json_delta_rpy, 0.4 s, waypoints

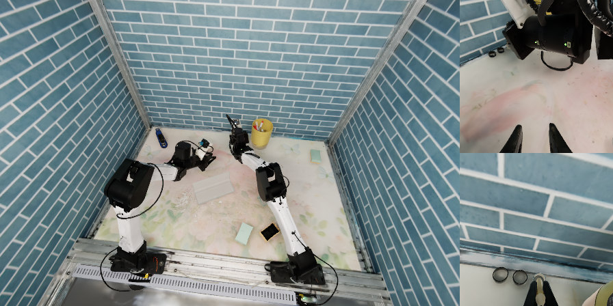R 688 -71 78, 96 -5 -28, 1 -97 23, 6. L 474 68 101, 62 -68 -38, -73 -68 2, 26. Camera -122 -42 861, 64 2 -77, 5 -100 2

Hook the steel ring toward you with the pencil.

{"right": {"rotation": {"roll": -0.1, "pitch": -0.1, "yaw": 0.0}, "grip": 0.00}, "left": {"position": {"x": 1.2, "y": -2.8, "z": 1.7}, "rotation": {"roll": -0.5, "pitch": -1.0, "yaw": -1.5}}}
